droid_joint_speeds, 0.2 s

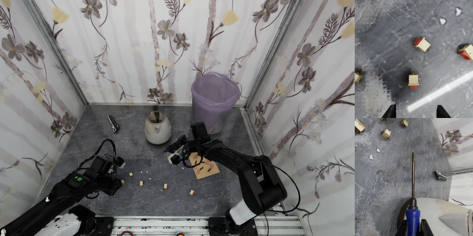R joints 24 91 51 -5 -45 -100, 304 -33 149, 16 85 -50, 51 36 78, 14. L joints -25 48 26 -44 3 1, 169 215 67, 34 -21 -92, -48 -88 2, 39. Camera -114 -52 864, 65 -2 -76, 0 -100 2

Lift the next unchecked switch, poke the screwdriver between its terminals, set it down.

[0.00, 0.00, 0.00, 0.00, 0.00, 0.00, 1.00, 0.00, 0.01, 0.00, 0.00, 0.00, -0.02, 0.59]
